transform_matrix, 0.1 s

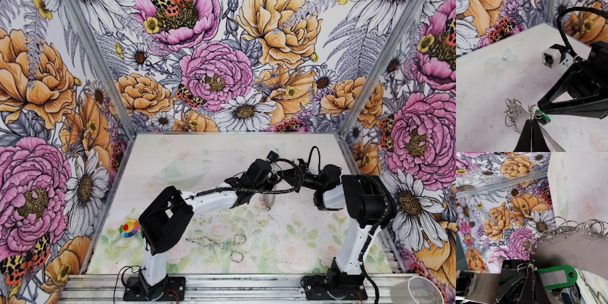R 375 -153 148, 31 95 0, -21 7 -98, 1. L 364 -113 162, 66 -57 -49, -65 -76 1, 3. Camera -138 58 886, 65 0 -76, 0 -100 0
right matrix: 0.927 -0.207 0.312 0.375 -0.305 0.068 0.950 -0.153 -0.218 -0.976 0.000 0.148; gripper: 0.001
left matrix: 0.381 -0.650 0.658 0.364 -0.313 -0.760 -0.570 -0.113 0.870 0.012 -0.492 0.162; gripper: 0.003

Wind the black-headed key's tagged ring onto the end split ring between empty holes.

right matrix: 0.923 -0.188 0.337 0.381 -0.329 0.074 0.942 -0.156 -0.202 -0.979 0.006 0.151; gripper: 0.000
left matrix: 0.428 -0.637 0.641 0.365 -0.363 -0.771 -0.524 -0.108 0.828 -0.008 -0.561 0.131; gripper: 0.000
